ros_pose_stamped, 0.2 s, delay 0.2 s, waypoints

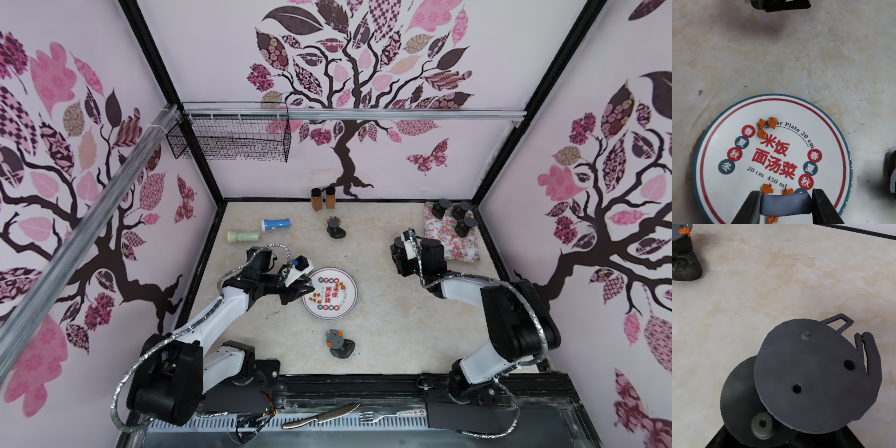R 393 -167 85, 72 35 -60, 43 -90 -2, 55. L 232 141 134, 31 -79 -53, -92 -40 6, 29. Camera -145 37 903, 63 4 -78, 7 -100 1
right_pose: {position: {x: 0.3928, y: -0.1667, z: 0.0854}, orientation: {x: -0.874, y: -0.191, z: -0.435, w: 0.105}}
right_gripper: {position: 0.0548}
left_pose: {position: {x: 0.2320, y: 0.1415, z: 0.1341}, orientation: {x: 0.740, y: -0.468, z: 0.388, w: 0.288}}
left_gripper: {position: 0.0294}

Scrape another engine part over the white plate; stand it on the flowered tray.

right_pose: {position: {x: 0.4937, y: -0.2677, z: 0.0944}, orientation: {x: -0.882, y: 0.046, z: -0.469, w: -0.020}}
right_gripper: {position: 0.0449}
left_pose: {position: {x: 0.2321, y: 0.1411, z: 0.1339}, orientation: {x: 0.742, y: -0.469, z: 0.387, w: 0.285}}
left_gripper: {position: 0.0000}
